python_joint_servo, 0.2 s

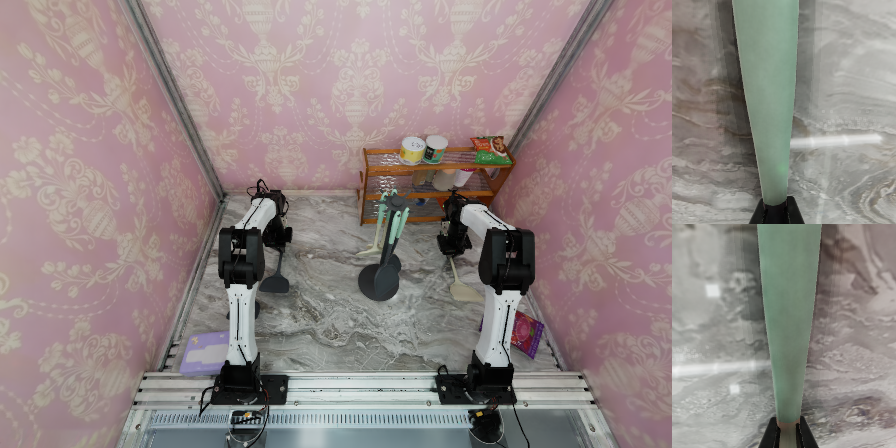R joints -2 127 100 -64 8 -2, 414 -341 18, -5 -14 -99, 0 -99 14, 10. L joints -3 136 115 -72 3 -3, 447 272 17, -6 -4 -100, -1 -100 4, 11. Camera -125 67 877, 63 0 -78, 0 -100 -1
right.servo_j([-0.031, 2.223, 1.739, -1.120, 0.143, -0.040])
right.gripper.move(0.010)
left.servo_j([-0.048, 2.382, 2.007, -1.258, 0.048, -0.045])
left.gripper.move(0.011)

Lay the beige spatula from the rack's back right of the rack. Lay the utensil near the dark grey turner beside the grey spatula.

right.servo_j([-0.028, 2.213, 1.747, -1.129, 0.150, -0.037])
right.gripper.move(0.034)
left.servo_j([-0.048, 2.374, 2.021, -1.273, 0.049, -0.044])
left.gripper.move(0.032)
